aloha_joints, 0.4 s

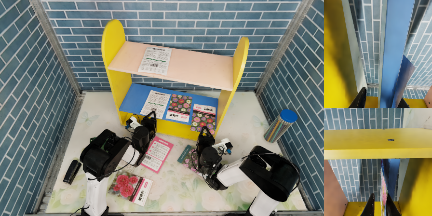R joints 45 100 24 75 54 90, 351 -146 157, 99 -14 0, 0 1 -100, 15. L joints -30 115 42 71 -15 -93, 452 92 132, 96 -26 -3, 4 3 100, 38. Camera -123 61 882, 64 -1 -77, -1 -100 1
[-0.515, 2.013, 0.731, 1.239, -0.266, -1.620, 0.40, 0.777, 1.740, 0.426, 1.307, 0.938, 1.578, 0.16]

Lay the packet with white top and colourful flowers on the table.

[-0.532, 1.907, 0.594, 1.196, -0.291, -1.602, 0.40, 0.770, 1.741, 0.439, 1.267, 0.913, 1.573, 0.00]
